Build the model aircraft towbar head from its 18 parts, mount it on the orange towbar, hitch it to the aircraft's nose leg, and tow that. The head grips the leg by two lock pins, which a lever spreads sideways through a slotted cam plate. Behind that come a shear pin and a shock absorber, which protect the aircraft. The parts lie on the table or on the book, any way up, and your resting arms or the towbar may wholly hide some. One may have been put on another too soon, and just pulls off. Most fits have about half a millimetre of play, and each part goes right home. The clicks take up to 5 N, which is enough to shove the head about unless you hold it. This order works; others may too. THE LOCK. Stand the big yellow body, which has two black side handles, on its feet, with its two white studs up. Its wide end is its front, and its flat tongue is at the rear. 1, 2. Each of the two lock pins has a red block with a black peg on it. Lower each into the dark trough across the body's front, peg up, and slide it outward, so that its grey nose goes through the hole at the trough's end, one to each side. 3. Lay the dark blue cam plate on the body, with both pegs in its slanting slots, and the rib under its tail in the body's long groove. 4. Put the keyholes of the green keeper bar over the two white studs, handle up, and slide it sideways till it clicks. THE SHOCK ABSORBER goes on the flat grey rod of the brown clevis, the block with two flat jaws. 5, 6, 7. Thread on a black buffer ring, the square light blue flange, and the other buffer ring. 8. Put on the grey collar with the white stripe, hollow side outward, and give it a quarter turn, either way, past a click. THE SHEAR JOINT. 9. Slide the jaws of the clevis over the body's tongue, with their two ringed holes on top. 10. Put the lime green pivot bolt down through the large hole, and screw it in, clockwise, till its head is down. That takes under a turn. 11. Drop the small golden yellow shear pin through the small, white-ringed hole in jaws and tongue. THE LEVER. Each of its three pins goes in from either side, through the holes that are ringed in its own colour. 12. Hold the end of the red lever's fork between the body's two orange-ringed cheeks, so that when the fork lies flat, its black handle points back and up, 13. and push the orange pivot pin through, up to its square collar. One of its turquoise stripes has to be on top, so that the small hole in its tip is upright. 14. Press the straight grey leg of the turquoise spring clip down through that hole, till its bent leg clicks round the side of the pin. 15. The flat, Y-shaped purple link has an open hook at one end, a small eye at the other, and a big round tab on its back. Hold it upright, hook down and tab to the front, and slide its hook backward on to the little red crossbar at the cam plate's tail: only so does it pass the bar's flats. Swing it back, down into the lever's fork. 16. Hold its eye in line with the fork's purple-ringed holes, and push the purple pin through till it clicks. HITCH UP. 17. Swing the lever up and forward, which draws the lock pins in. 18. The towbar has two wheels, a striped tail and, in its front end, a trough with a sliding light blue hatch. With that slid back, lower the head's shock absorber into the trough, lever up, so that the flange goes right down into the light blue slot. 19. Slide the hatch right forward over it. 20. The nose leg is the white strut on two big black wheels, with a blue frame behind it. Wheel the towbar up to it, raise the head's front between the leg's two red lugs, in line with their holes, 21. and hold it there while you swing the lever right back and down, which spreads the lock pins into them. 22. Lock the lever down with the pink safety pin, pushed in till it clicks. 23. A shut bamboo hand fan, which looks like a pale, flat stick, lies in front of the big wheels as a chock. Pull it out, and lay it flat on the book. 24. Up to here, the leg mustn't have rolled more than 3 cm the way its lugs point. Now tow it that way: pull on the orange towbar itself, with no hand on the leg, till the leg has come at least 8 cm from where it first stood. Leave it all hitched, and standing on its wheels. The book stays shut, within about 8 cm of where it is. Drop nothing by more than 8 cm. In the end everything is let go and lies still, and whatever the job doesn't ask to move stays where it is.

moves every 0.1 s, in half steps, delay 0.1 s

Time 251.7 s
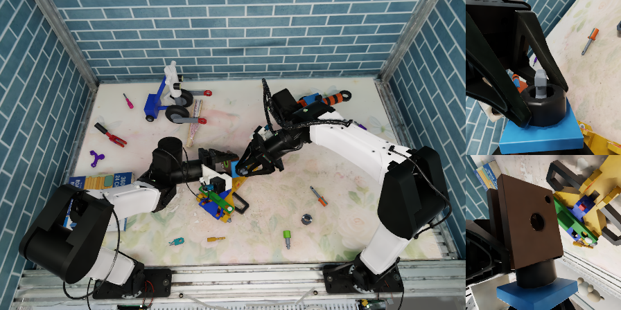C559 R500663337425560472566571475040 L499667344594522526498579439047

L501498496
L501498496
L501498496
L501498496
L501498496
L501498496
R516492502
R529482508
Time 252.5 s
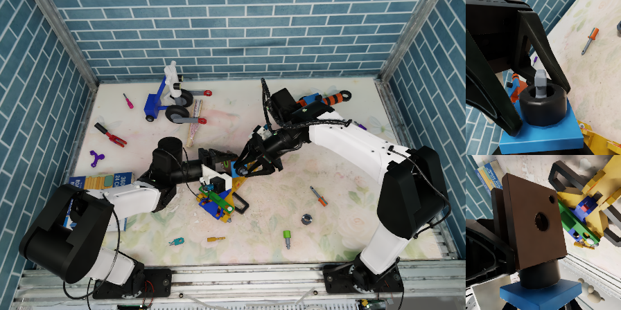C559 R500662337425560472566571475040 L499667343594522526498579438047

R545472510
R561468513
R579474495499498494500 L497502504
R593484473497492490500 L492504513502492502490
